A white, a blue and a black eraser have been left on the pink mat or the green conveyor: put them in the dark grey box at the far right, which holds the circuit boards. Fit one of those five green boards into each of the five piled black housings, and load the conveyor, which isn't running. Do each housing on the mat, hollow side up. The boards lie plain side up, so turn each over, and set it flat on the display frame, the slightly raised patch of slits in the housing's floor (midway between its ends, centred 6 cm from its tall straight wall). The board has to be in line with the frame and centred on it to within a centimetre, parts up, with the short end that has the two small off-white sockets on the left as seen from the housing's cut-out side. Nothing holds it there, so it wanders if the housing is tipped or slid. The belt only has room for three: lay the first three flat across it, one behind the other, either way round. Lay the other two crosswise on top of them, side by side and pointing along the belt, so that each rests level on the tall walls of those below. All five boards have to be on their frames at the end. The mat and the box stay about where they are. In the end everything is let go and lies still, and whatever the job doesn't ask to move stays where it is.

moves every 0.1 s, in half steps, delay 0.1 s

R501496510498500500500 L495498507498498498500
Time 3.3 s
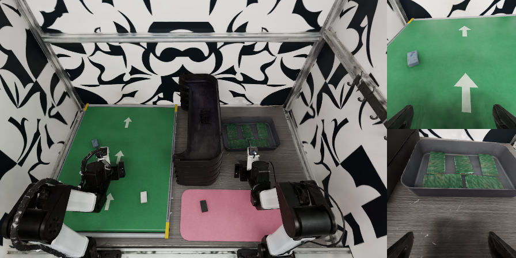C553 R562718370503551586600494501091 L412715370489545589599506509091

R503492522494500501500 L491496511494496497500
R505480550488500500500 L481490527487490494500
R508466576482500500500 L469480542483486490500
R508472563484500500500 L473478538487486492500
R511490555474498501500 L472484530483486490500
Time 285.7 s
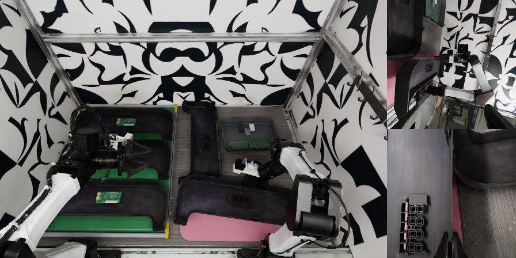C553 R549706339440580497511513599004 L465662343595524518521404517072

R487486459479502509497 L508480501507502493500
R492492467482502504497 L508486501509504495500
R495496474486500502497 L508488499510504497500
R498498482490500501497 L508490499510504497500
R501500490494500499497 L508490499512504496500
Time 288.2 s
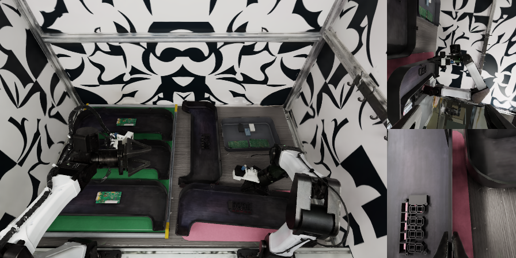C553 R550711335441580492505514599004 L466660343596521518518403515072

R517538518509494493497
R514536516507494493497
R512536517505496495497
R512538513503496496497
R511538511503496496497
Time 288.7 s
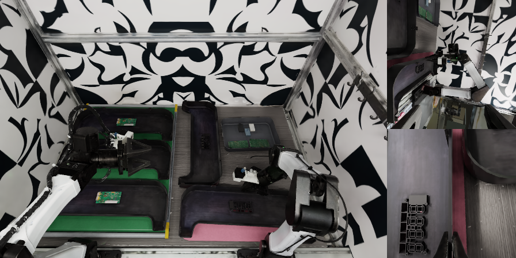C553 R551715336443582494503510599004 L466660343596521518518403515072

R511536509
R509534509
R509532509
R509532509
R509528509
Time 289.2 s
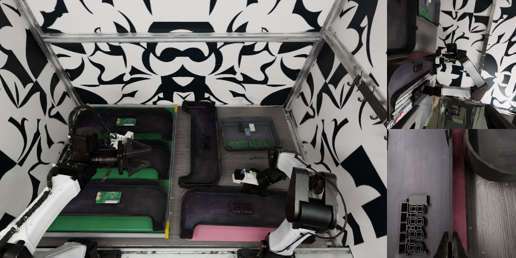C553 R551718336443582494503510600004 L466660343596521518518403515072

R510526511
R510524511
R510522511
R509522509
R509522509
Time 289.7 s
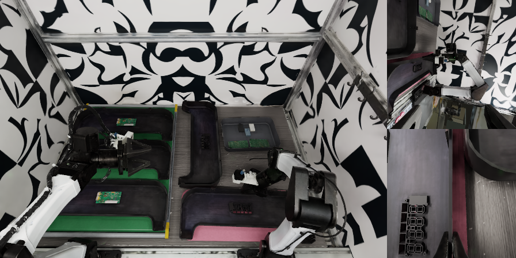C553 R551719336443582493503510599004 L466660343596521518518403515072

R509518509
R507512509
R505506509
R503502506
R503502506
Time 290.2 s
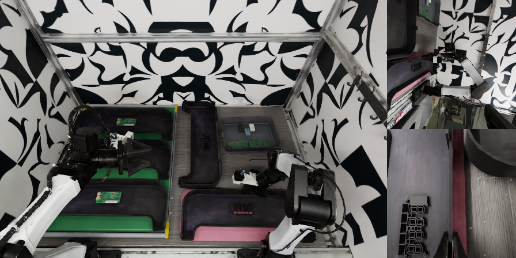C553 R552721337444582493502510599004 L466660343596521518518403515072

R503502506
R503502506
R503502506
R503502506
R503502506
R503502506
R501502506
R501502506
R503502506502498500521
R501502506502498500521
R501500504500500500516
R497492494496504499500
R497490490494504499500
R497490490492504499500
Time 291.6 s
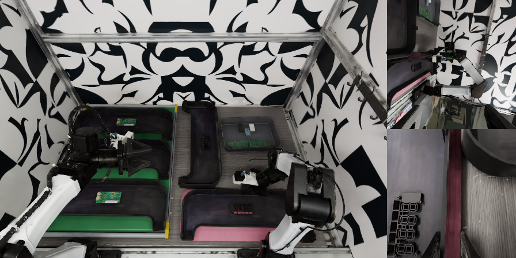C553 R553723339444583495500505600024 L466660343596521518518403515072

R497482490494504501500
R497476490494504501500
R497460492
R497444492
R500434498496508501500
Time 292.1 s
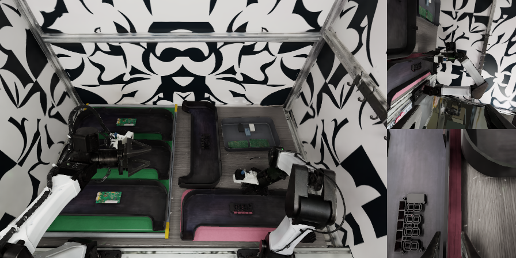C553 R553719339444583495501507600024 L466660343596521518518403515072

R502432502492514499500
R505446509488526500500
R511460519484536498500
R516474528482546498500
R519480538482552498500
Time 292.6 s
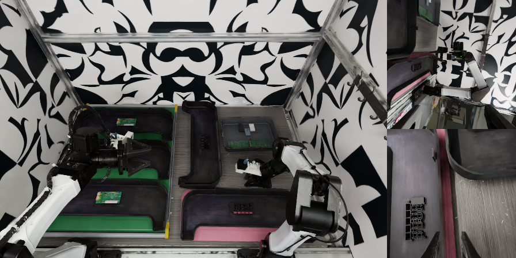C553 R554709343445584500512509599024 L466660343596521518518403515072

R522484545482556498500
R523488549482558498500
R525492553482560498500
R528494557482560498500
R530496559484560498500
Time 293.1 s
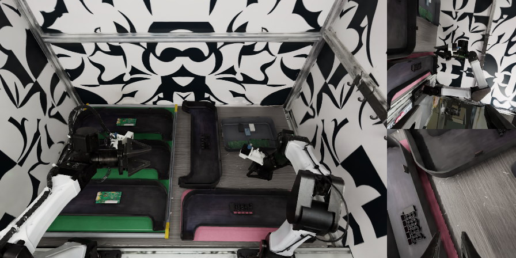C553 R558705351448585509543517589024 L466660343596521518518403515072

R530496561486560498500
R530496561486562498500
R531496563486562498500
R533496564486562498510
R533496564488560500510
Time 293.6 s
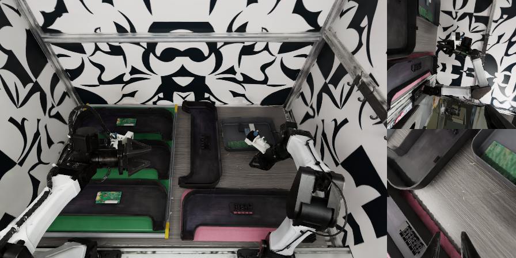C553 R562702361455587518571524566026 L466660343596521518518403515072

R533498562488560498534
R532500560490560497530
R532500560490562497515
R531500563490560497500
R531500565492560497500
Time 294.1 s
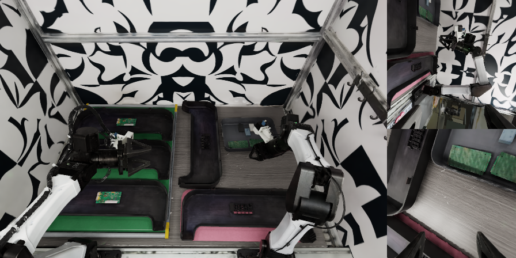C553 R568701370464590524590527535062 L466660343596521518518403515072

R531502563492560497500
R528502559491560495500
R524504559493560495500
R524504559493560495500
R526506559493560495500
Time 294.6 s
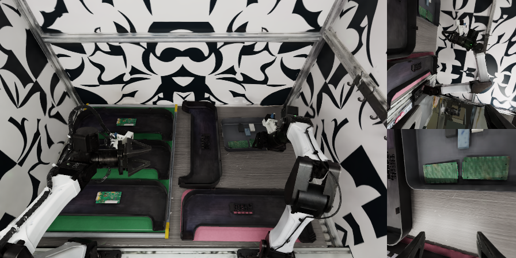C553 R573700379475593528597526499062 L466660343596521518518403515072

R528506557495560495500
R525508553495560495500
R525510549493560495500
R525512549493560495500
R524514545494560497500
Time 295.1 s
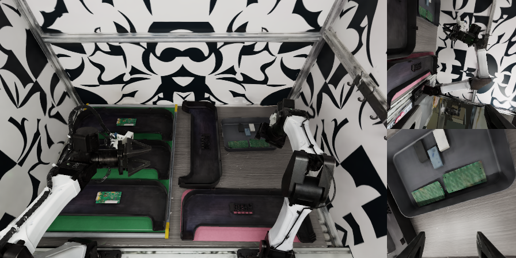C553 R577700387488595529591523464062 L466660343596521518518403515072

R525516539493560495500
R525518537493560495500
R523518539493560495500
R523520535493560495500
R523522533493560495500
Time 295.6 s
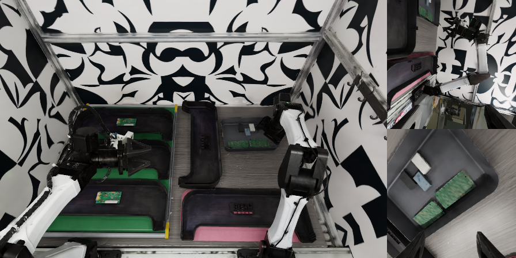C553 R581701394499597526573519434062 L466660343596521518518403515072

R524524527493560495500
R524524527495562493500
R523528523495562493500
R523530521495560493500
R523530519495560491500
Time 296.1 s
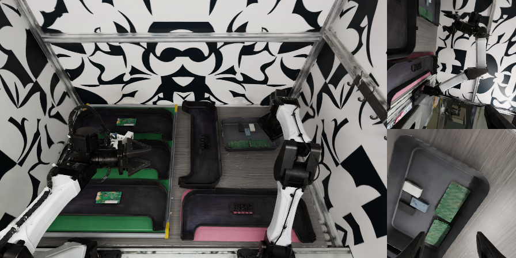C553 R585704399508598520545515412062 L466660343596521518518403515072

R522532517495560491500
R520534515495560491500
R520538512495556491500
R515532506495540491500
R512534502495530491500
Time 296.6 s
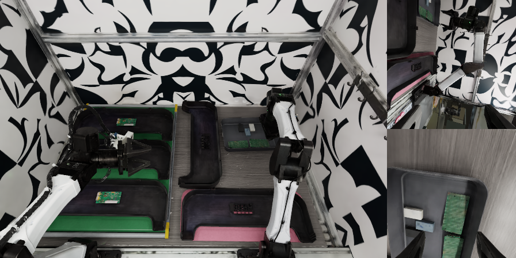C553 R588708402516598514513512402062 L466660343596521518518403515072

R510530501495522491500
R509530505497518490500
R507532507497514490500
R505534507495510493500
R505534507495506493500
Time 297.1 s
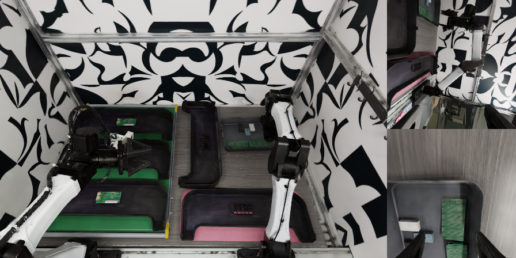C553 R590711401518598509501509400062 L466660343596521518518403515072

R505530507497504492500
R504524503497502492500
R505518505497502492500
R505518505497502492500
R505518505499502492500
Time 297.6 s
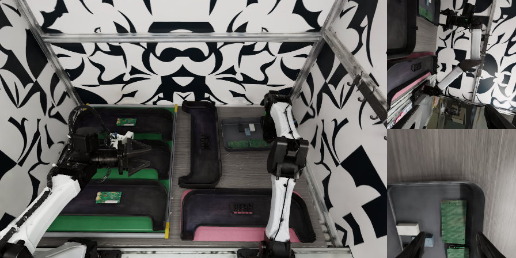C553 R590713402518598507499508400062 L466660343596521518518403515072

R504520503499500492500
R503518504499500494500
R502516502
R502510502
R502508500
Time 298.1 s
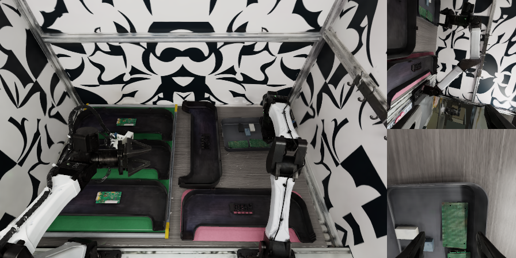C553 R590715402521597507499507400062 L466660343596521518518403515072

hold
hold
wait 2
R500504500498500500500
R500510500496500501500
R500524500492500501500
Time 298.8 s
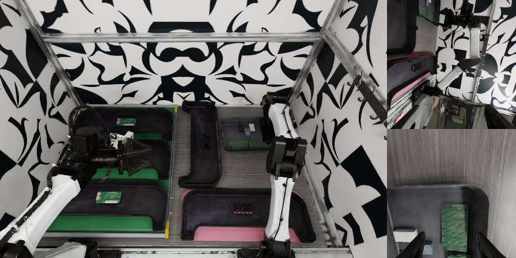C553 R590716402522597506499507400062 L466660343596521518518403515072

R500532502490500501500
R500518502494500501500
R500514498494500501500
R500508498
R500510500498500502500
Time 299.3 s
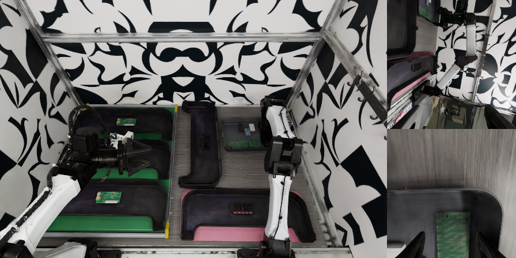C553 R590723402521598501499501400062 L466660343596521518518403515072

R500510502
R500512502
R500514502
R500516502498500502500
R500514502
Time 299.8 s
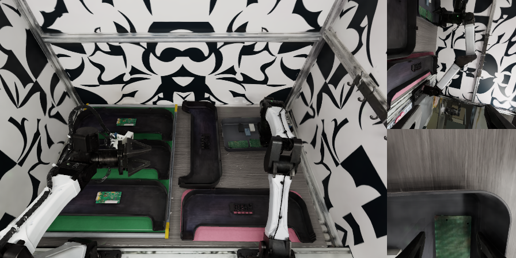C553 R590726402521598500499500400062 L466660343596521518518403515072

R500510502
R501504504
R501502504
R501502504
R501502504
R501502504
R501502504
R501502504
hold
R500500502502500502477
R500502502502500502477
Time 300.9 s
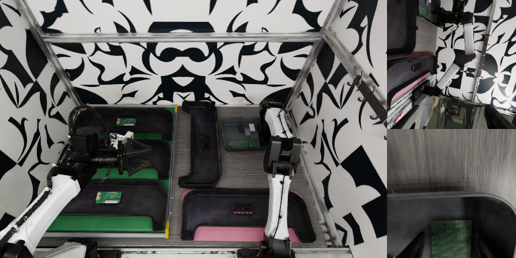C553 R590728402521598499499499400057 L466660343596521518518403515072

R498500500500500502488
R498500498498498502493
R498500498498498502493
R498500498500500502493
R496492501
R494484501502500502490
R492462503508500499490
R493440505512500498490
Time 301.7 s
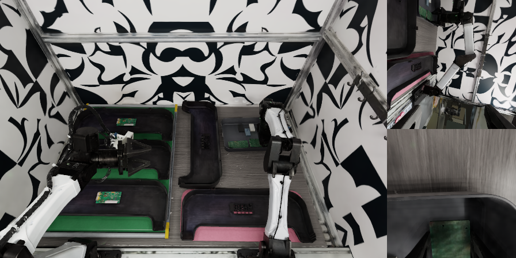C553 R590728402521598500499500400047 L466660343596521518518403515072

R489412508518498500490
R483382510526498501490
R486386514526498501490
R478374515535496503490
R469376512541492507490
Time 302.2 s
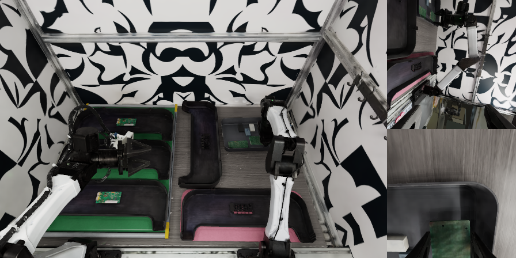C553 R589720402519598506500506400047 L466660343596521518518403515072

R473404506533494506490
R467394510542490511490
R462388515552488513490
R451384498557484517490
R450370501565484516490
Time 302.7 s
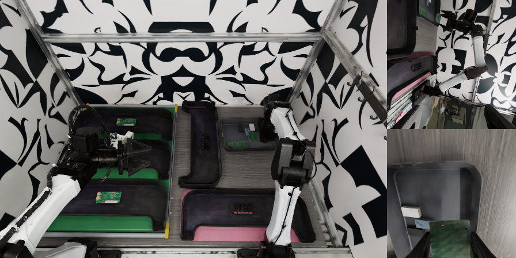C553 R583710398511597521501521402047 L466660343596521518518403515072

R449364509571482517490
R449368509573482517490
R448374503571482515490
R449376499571482515490
R449374497573482515490 L510496503500504500500
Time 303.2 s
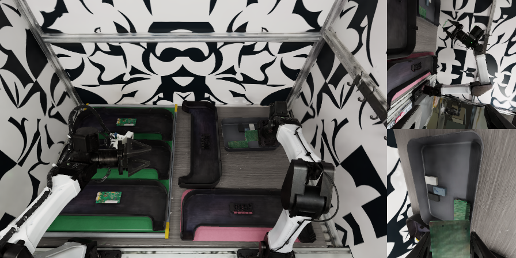C553 R574696391497586550504551414047 L466660343596521518518403515072

R449370493573482517490 L521494505502506500500
R450372490573482517490 L548486512504514499500
R450372487573484517490 L571478515506520501500
R463388497560488512490 L559478516508516501500
R467392496556488513490 L561476518510514499500
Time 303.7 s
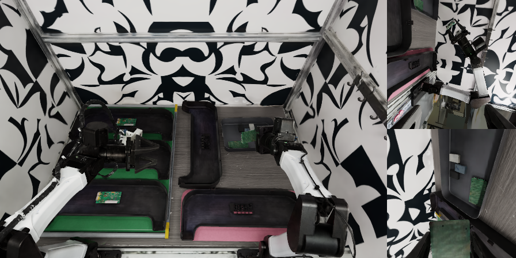C553 R566684383485566574504575434047 L474658345597521510520403514072

R469394496554488511490 L565478518510514499500
R467400482552488511490 L580476522510518499500
R469394476554488511490 L586474523510520499500
R469388476558488512490 L584476521510520499500
R468390474556488513490 L581478519512520496500
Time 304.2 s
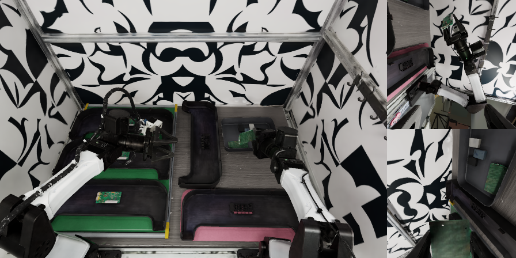C553 R561677378476548585501587451047 L489654349598521498521403508072

R468392472556488513490 L583482515512520496500
R467390468558488510490 L584484513512520496500
R469390466558488510490 L584484513511520494500
R469388462558486510490 L584484511511520494500
R468388458558486510490 L584486509511520494500
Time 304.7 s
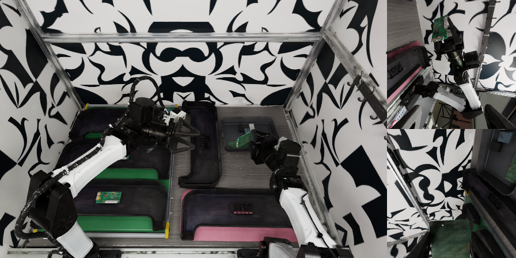C553 R556669371468526591496596471047 L506651353597519486519402501072

R468392458556486511490 L579488506509520493500
R475402465547490508490 L556494499505516495500
R478406469543490506490 L546498496503514496500
R480412470541492507490 L540496497503514496500
R482420468537492505490 L542494496505514495500
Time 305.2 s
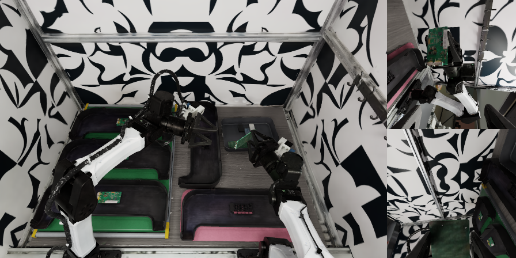C553 R553662366463507592491599489047 L519648355596517479516401494072

R482426468535492503490 L539498493503512496500
R484426472533494504490 L531502492502512498500
R486432474531494502490 L525504493500510498500
R487436476529494502490 L524504495500510498500
R489438475529494502490 L523506493500510498500
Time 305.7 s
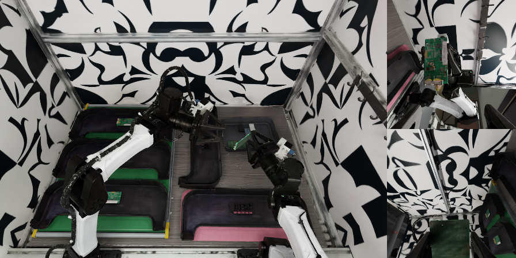C553 R551658363460498592488599497047 L525647356596515475513401491072

R488438473529494502490 L525506491500510498500
R488438473529496502490 L523506491500510500500
R491440477526496501490 L517506490500508500500
R491444481522498499490 L511506490500506500500
R494448485520498499490 L507508491498506500500
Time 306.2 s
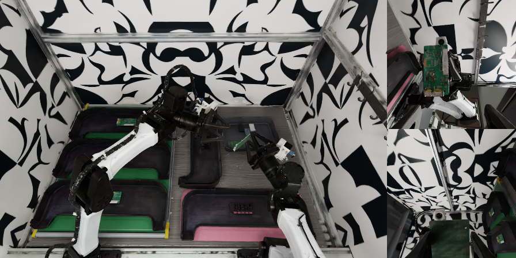C553 R550656361459493591487599502047 L528646357595515473512401490072

R494450485520498499490 L505510491
R494452485520498499490 L505510491
R494456487518498500490 L505508491
R497468490512498498490 L505510493
R499482496 L505508495
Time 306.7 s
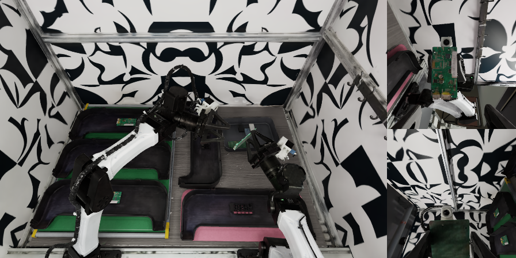C553 R549651360458487590487599509047 L529646356595514472512401490072

R500492500 L501504496
R500494502
R502494502 L500496500
R502494502 L498496500
R502494502
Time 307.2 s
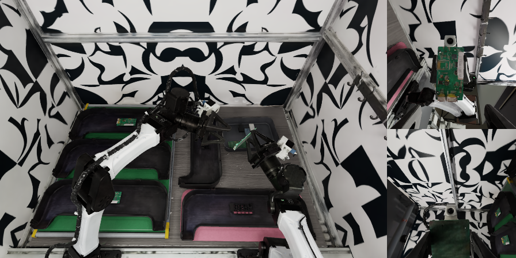C553 R549650359457485589487599510047 L529648355594515471512401491072

R502496502
hold
hold
R500504502
hold
R500504502
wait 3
L506498497
L509500495502500498500
L525504491503498496500
L538506485503498494500
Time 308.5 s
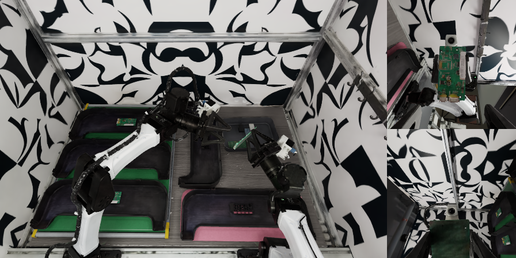C553 R549650359457485589487599510047 L529647355594514470512401490072

L546512484503496494500
L543520490499494496500
L538522499498492498500
L529524508498492500500
L526528511496492503500
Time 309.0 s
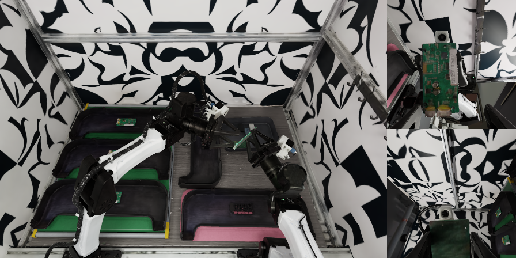C553 R549650359457485589487599510047 L536646350595511469507401486072

L526530511496494503500
L527526508496494503500
L527522506496494501500
L525514507498494500500
L523510507
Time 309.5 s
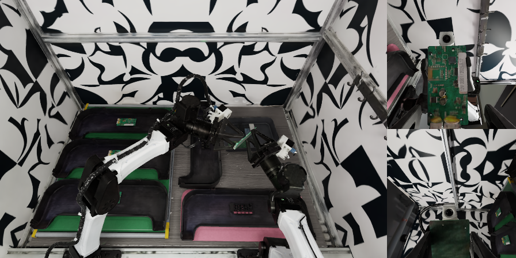C553 R549650359457485589487599510047 L539649350595512470508401488072

L519510510
L515510510
L514510512
L512510513
L511510511
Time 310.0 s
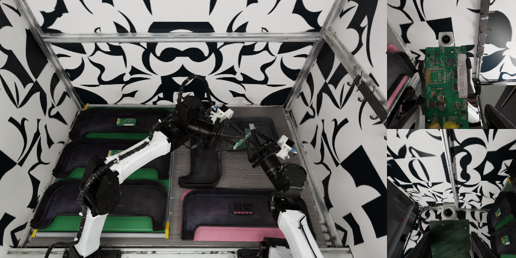C553 R549650359457485589487599510047 L540648349595512470508401487072

L511512511
L509510509
L507506505
L502500502
hold
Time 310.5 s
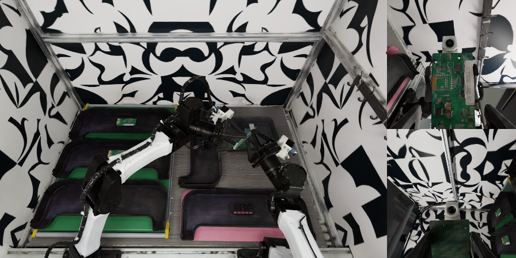C553 R549650359457485589487599510047 L542650351595512472509401488072

hold
hold
L500498498500500500467
L500498498500500500467
L500498498500500500484
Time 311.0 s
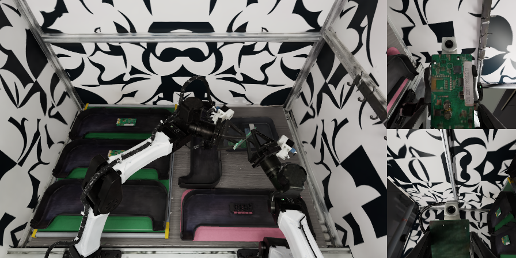C553 R549650359457485589487599510047 L542650351595512472509401488051

L500498498500500500493
L500498498500500500493
L500498498500502500493
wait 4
R500500500500500502528
R500502500500500500528
R500502500500500500519
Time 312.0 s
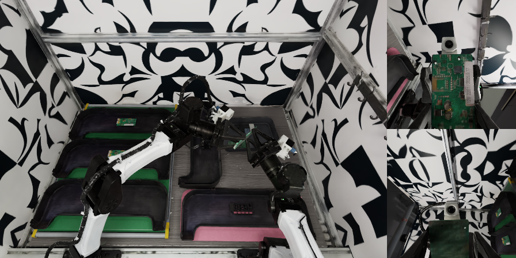C553 R549649359457485589487599510064 L542649351595511473508401488046

L498506500
L498508500
L498508500
R507502495 L496508503
R515504492 L493508505
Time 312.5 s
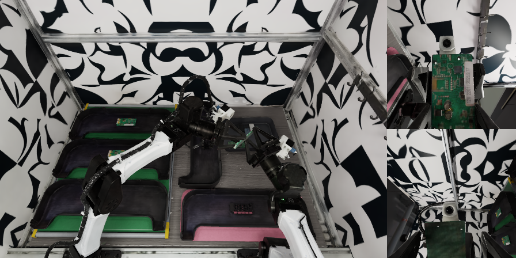C553 R549650359457485589487599510073 L542649350595511472508401488046

R534508481 L488512502502500502490
R551512471 L482520498506500503490
R554522465497498496500 L478538485517502508504
R546532466495492491500 L474548473528504510500
R523540479493488481500 L470552460540508511490
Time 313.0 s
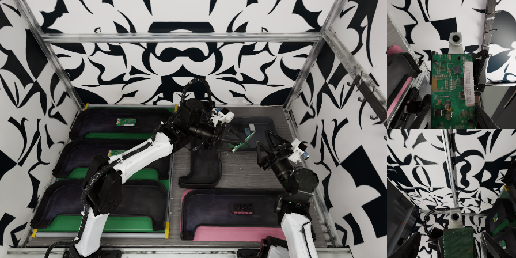C553 R560650357461486591490599511073 L541655349594515470511402485046

R509548491492486471500 L467546450552510509490
R494542497493488475500 L476520457543506506504
R491544505492490469500 L478524455547508508500
R492542513493492461500 L476536455550510510490
R495546521492492453500 L469554452554512515490
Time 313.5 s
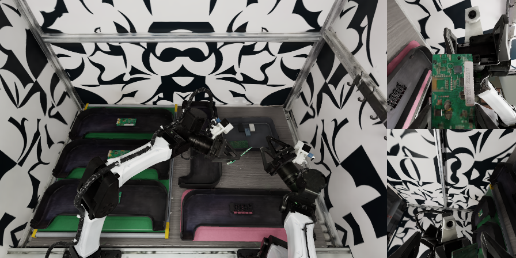C553 R562657356454495589505600508073 L538666342591528468516408463046

R495550523491492447500 L469562450557514517504
R493556521491492445500 L467562452559514518500
R490558519491490445500 L466558456559516518490
R492558517489490445463 L462554461559516518490
R496556519489490445463 L461552465559518520504
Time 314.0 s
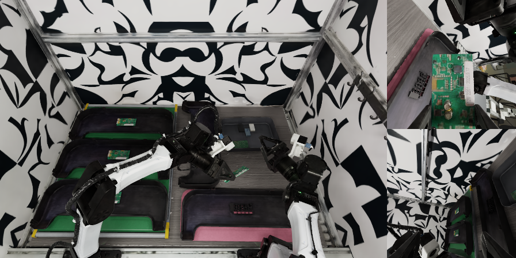C553 R561664360451513586535594506065 L534680332583547470520425437046

R498552518488492443480 L457554467559518520500
R500552516488492443500 L456554472559520522490
R502550514486492443500 L454554472557520523490
R504548512486490443500 L454552476556520523504
R505544509484490444500 L453550478556522523500
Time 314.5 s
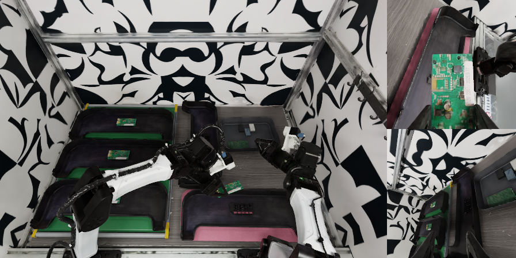C553 R561670365453533582564577505037 L529693325571566477517451415046

R507542507484490444500 L453550480556522523490
R507538507485490446500 L453546484554522523490
R509536505485492450500 L456540488549520522504
R508532501487494459500 L463526495543514517500
R508528499485494464500 L464520501536512513490
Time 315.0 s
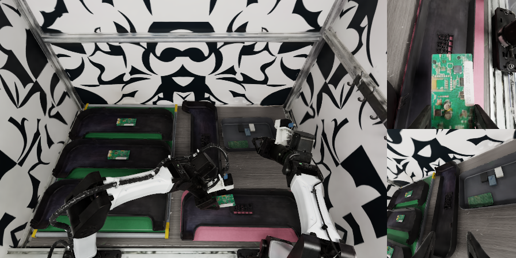C553 R561674368461551577584553507037 L523705320558581487508478403046

R508522501485494466500 L468512502532510510490
R506518503488494467500 L474508503529508508504
R504518499488496473500 L480502503525506505500
R504518499488494467500 L484498502523506503490
R506516503485492462500 L484496504521506503490
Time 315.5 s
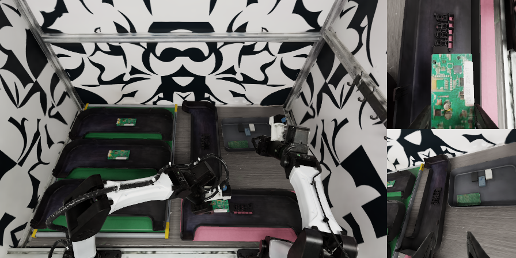C553 R562676370469561573593536509037 L518710318550586494502492400046

R506512503488494467500 L486490504518504502504
R508514501488494467500 L488486504514502500500
R508518497485494466500 L488486504510500499490
R506514499486494470500 L490484503508498497490
R506512497489496475500 L490484503508498497504
